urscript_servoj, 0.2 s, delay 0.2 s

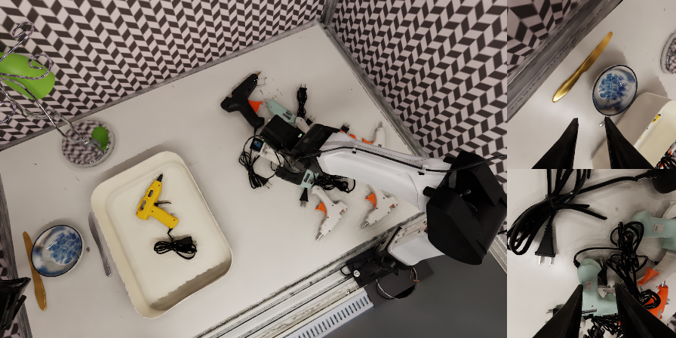R joints 24 98 64 -45 10 -18, 320 -193 46, 22 -9 -97, 63 -75 22, 43. L joints 38 97 75 -54 18 -10, 311 481 106, 35 -11 -93, 67 -67 33, 35. Camera 146 5 750, 28 -14 -95, -45 -90 0
servoj([0.4210, 1.7178, 1.1174, -0.7872, 0.1744, -0.3121]) # right
rq_move(136) # right
servoj([0.6617, 1.7008, 1.3014, -0.9485, 0.3176, -0.1822]) # left
rq_move(159) # left

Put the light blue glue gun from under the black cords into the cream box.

servoj([0.4170, 1.7659, 1.1071, -0.7518, 0.1689, -0.3155]) # right
rq_move(133) # right
rq_move(158) # left
